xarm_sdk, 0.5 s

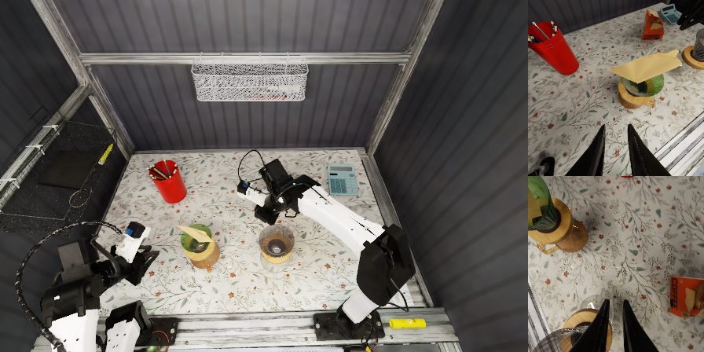R 300 -48 176, 24 45 -86, 90 -45 2, 18. L 167 257 202, 66 -39 -64, -51 -86 0, 28. Camera -127 -57 884, 63 -1 -77, -3 -100 -1
right.set_servo_cartesian([300.4, -47.6, 176.0, 179.0, -30.4, 64.1])
right.set_gripper_position(162)
left.set_servo_cartesian([166.6, 257.0, 202.3, 179.8, -50.5, -30.4])
left.set_gripper_position(249)

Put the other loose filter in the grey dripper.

right.set_servo_cartesian([331.7, -92.4, 151.9, 178.8, -34.7, 68.4])
right.set_gripper_position(159)
left.set_servo_cartesian([166.6, 257.0, 202.3, 179.7, -50.6, -30.4])
left.set_gripper_position(248)
